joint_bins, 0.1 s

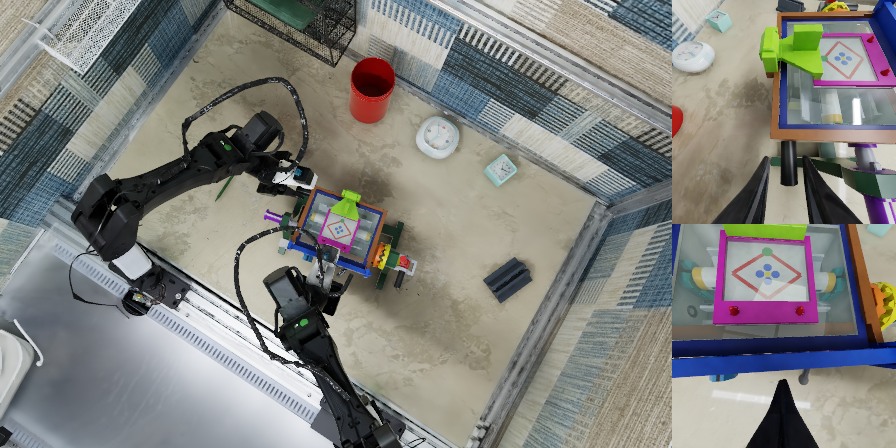R joints 62 84 55 -40 31 45, 224 -69 116, 60 3 -80, 16 -98 8, 0. L joints -16 102 71 -32 39 52, 362 90 120, 15 -69 -70, -98 -21 0, 33. Camera 163 -126 1189, 16 9 -98, 53 -85 0

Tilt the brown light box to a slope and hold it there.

128 128 128 128 128 128 0 128 128 128 128 128 128 91
